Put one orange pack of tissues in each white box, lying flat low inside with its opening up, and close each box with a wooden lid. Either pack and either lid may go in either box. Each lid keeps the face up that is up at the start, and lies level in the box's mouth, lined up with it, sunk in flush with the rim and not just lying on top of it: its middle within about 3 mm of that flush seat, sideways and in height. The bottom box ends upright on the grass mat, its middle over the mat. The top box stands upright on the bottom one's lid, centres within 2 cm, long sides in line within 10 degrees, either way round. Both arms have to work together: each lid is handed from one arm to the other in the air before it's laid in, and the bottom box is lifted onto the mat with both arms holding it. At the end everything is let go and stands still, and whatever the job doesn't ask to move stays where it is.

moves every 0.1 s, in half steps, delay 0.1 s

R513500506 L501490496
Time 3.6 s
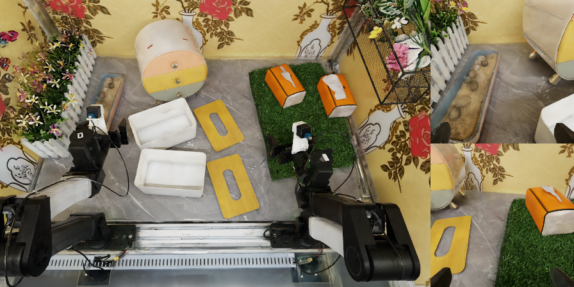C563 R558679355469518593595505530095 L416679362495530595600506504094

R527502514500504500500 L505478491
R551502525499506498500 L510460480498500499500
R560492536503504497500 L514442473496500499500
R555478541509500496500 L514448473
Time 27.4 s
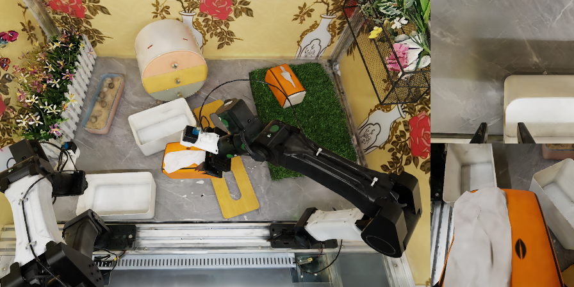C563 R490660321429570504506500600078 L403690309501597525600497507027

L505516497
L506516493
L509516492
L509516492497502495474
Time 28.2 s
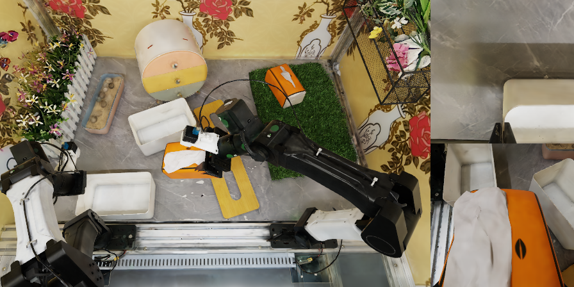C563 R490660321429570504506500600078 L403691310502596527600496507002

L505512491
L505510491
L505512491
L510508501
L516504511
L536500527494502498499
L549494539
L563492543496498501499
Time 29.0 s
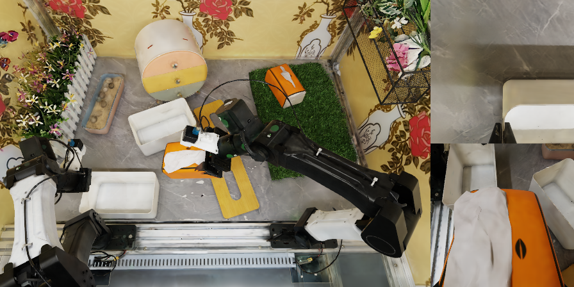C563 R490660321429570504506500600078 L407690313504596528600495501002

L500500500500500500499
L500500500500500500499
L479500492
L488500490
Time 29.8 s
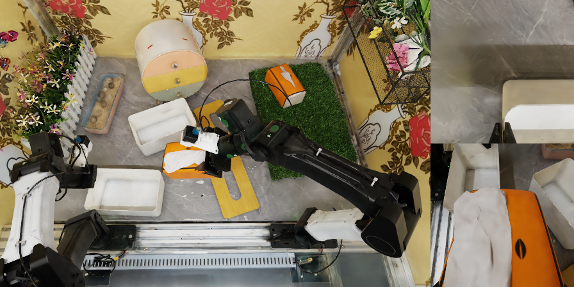C563 R490660321429570504506500600078 L410691315507596528600493499002

L494502492496502505499
L494502492496502505499
L495500495
L495500495
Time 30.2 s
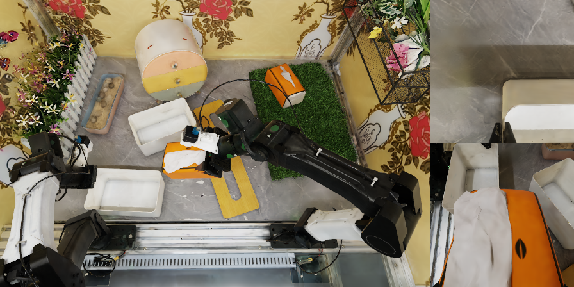C563 R490660321429570504506500600078 L410690315508596528600493498002

L495500495
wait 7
R500496500 L500498500
R500492500 L500494500
R500484500 L499488502
R500476500 L499482504
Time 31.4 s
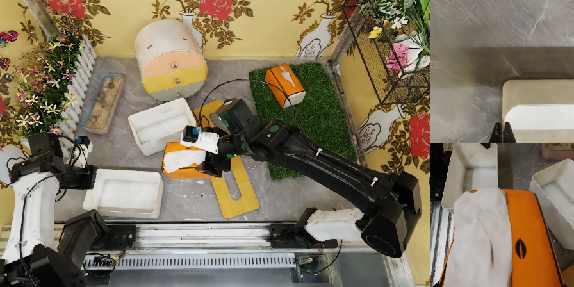C563 R490660321428570504506500600078 L409691315506596528600495497002

R502474499 L499474510
R505476495 L503468520
R508482494 L506462529
R508488494495500496490 L512458537507502496499
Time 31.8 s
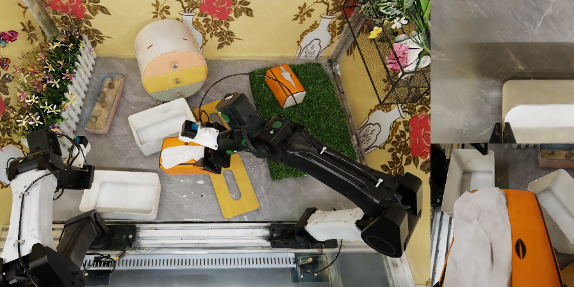C563 R489655322427568505506499600078 L408689313503597524600497498002

R508496494495500496490 L532464542508502494499
R507500491495498495490 L548470545509500492499
R506502493495498496490 L568480544509500492499
R504502495 L578482547509496490499
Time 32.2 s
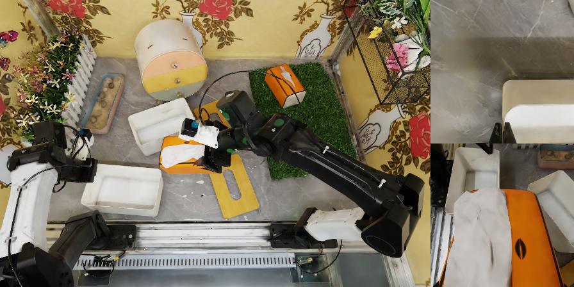C563 R490653322427569505506499600078 L411685317503597523600499495002

R504506495 L586482549509494490499
R504506495 L586482556511490491499
R504506495 L587480560513488491499
R504506495 L588480563513488489499
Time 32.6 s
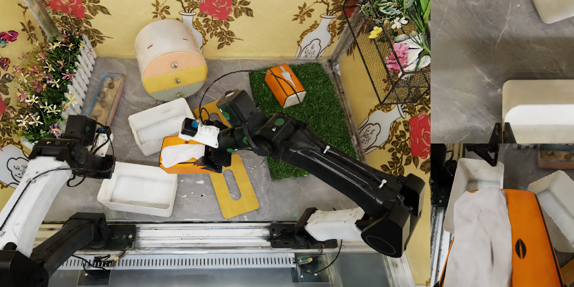C563 R490653321428569505506499600078 L424686320503598521600499490002

R501504496 L585482560513488489499
R499502496 L583484559514488487499
L573494552514490487499
L563500547514490487499
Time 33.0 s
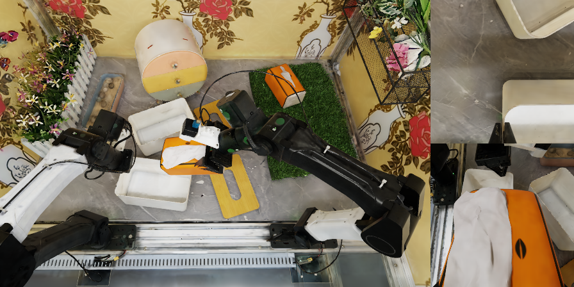C563 R490653321428569504505500600078 L435686325502598521600499492002

L549508541514492487499
L540514536512494487499
L529518529512496487499
L526520520508500488499
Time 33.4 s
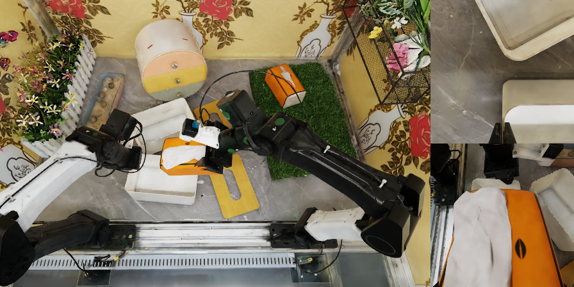C563 R490653321428569503505501600078 L439688328503597524600499495002

L523516515507500490499
L520514512504500493499
L516512509504500495499
L515510506
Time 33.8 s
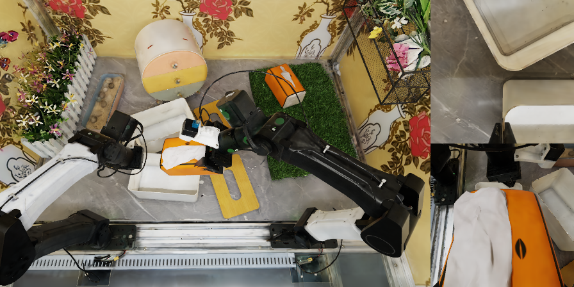C563 R490653321428569503505501600078 L440690330505596526600496496002

L515508506501502496525
L513508506501502496525
L513508506501502496518
L513506504
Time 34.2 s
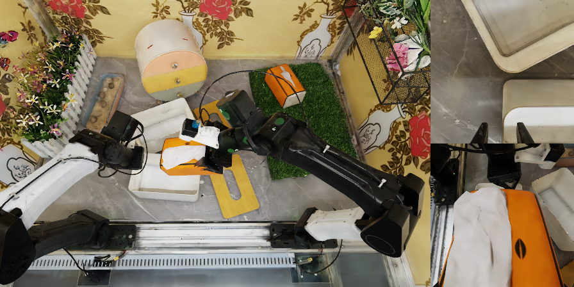C563 R490653321428569503505501600078 L440691330505596526600496496026

L513504506
L511500505
L509496505
L506490502
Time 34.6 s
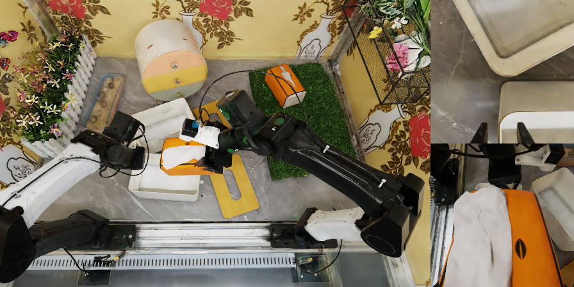C563 R490653321428569503505501600078 L441691330505596527600496495026

L506470500
L504454499
L506442502
L504454499
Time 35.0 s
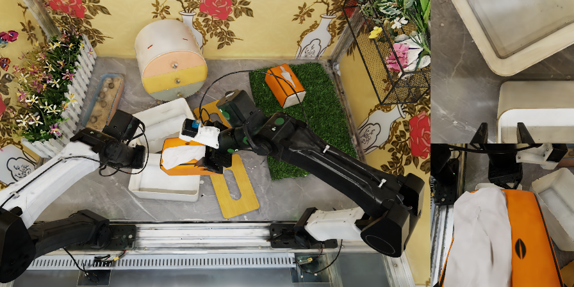C563 R490653321428569503505501600078 L441689331506596527600495495026

L502460494
L501464490
L502460494
L503460497
